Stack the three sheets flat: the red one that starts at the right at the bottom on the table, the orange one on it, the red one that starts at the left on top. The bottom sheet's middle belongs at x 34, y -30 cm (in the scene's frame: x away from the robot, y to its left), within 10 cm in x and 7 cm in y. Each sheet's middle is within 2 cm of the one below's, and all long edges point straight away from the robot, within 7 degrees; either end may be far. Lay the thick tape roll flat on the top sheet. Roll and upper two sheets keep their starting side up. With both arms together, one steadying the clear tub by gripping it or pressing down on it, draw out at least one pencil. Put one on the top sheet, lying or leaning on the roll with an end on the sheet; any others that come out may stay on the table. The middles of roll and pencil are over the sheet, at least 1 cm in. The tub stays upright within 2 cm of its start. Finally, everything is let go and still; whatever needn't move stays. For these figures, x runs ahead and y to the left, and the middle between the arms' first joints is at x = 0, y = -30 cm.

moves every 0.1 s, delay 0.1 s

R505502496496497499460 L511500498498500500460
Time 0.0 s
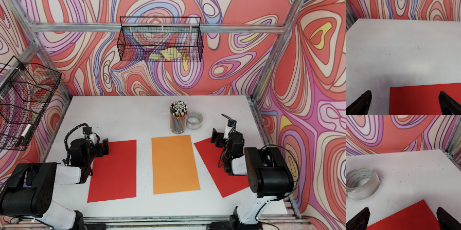C551 R561697392500527596600508498093 L410702381496545589600499505092

R509505493492494498460 L523500497497500499460
R515506489490492497460 L535499495496499499460
R516503487490490496476 L539495495496498498476
R514504486489489496485 L537493496497496498486
R506502491492490497500 L521492499498494499500
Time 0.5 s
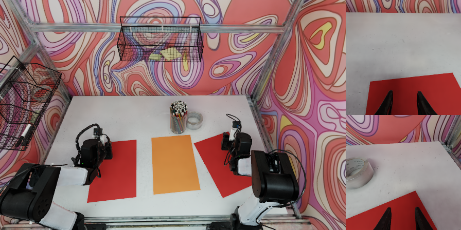C551 R568700388496539592600506502031 L425703378501550586600498499030

R505502492492489497500 L520495498497493499500
R507501492492488497500 L524495497497493499500
R514499490491489497500 L534494497497494499500
R510496494494491497500 L524494498498495499500
R507497493493489497500 L521498498497494499500
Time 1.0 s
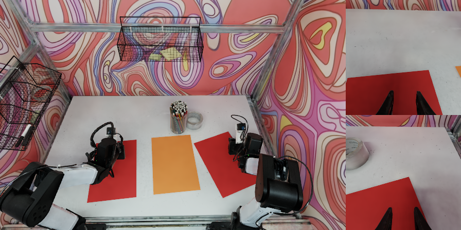C551 R574703383490550586599505509030 L440701377502553585600497499030

R508500490492488497500 L523503496495493500500
R514500488491488497500 L534503495494494500500
R509497491494491498500 L525501496496495500500
R506498491493489498500 L521501495496494500500
R507500489492488498500 L523503494495494501500
